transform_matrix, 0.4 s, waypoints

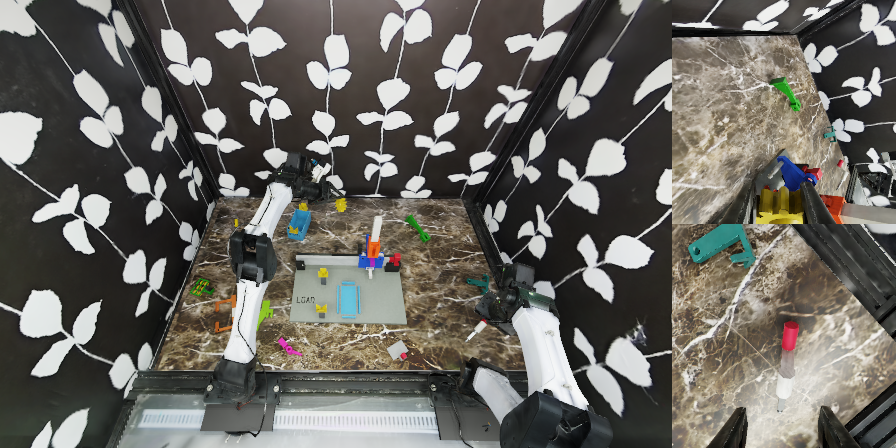R 172 -392 109, 23 -22 -95, -70 -71 -1, 44. L 542 54 218, 21 -85 -47, -38 -52 77, 28. Camera -124 59 883, 63 0 -77, 1 -100 1
right matrix: 0.671 -0.704 0.235 0.172 -0.670 -0.711 -0.216 -0.392 0.318 -0.013 -0.948 0.109; gripper: 0.044
left matrix: 0.900 -0.382 0.212 0.542 -0.018 -0.519 -0.855 0.054 0.436 0.765 -0.474 0.218; gripper: 0.028

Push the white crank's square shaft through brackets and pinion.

right matrix: 0.667 -0.724 0.176 0.160 -0.703 -0.690 -0.174 -0.386 0.247 -0.007 -0.969 0.098; gripper: 0.043
left matrix: 0.744 -0.667 0.050 0.531 -0.190 -0.281 -0.941 -0.003 0.641 0.690 -0.335 0.189; gripper: 0.000
